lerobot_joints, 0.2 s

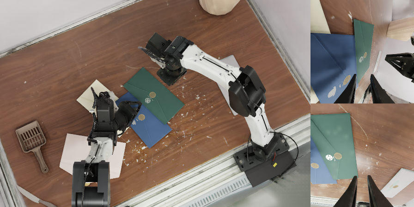R joints 27 121 104 -69 3 8, 371 -123 83, 1 -1 -100, 32 -95 1, 24. L joints -27 102 46 13 34 -62, 334 37 54, 29 -77 -57, 21 -53 82, 32. Camera -50 149 1398, 26 -13 -96, -43 -90 0
{"right_j1.pos": 26.6, "right_j2.pos": 120.6, "right_j3.pos": 104.5, "right_j4.pos": -69.5, "right_j5.pos": 3.2, "right_j6.pos": 7.7, "right_grip.pos": 26, "left_j1.pos": -26.5, "left_j2.pos": 101.7, "left_j3.pos": 45.7, "left_j4.pos": 13.1, "left_j5.pos": 33.7, "left_j6.pos": -62.1, "left_grip.pos": 35}

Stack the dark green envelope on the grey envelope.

{"right_j1.pos": 28.4, "right_j2.pos": 124.3, "right_j3.pos": 107.5, "right_j4.pos": -68.7, "right_j5.pos": 3.3, "right_j6.pos": 9.2, "right_grip.pos": 26, "left_j1.pos": -26.5, "left_j2.pos": 101.7, "left_j3.pos": 45.7, "left_j4.pos": 13.1, "left_j5.pos": 33.7, "left_j6.pos": -62.1, "left_grip.pos": 36}
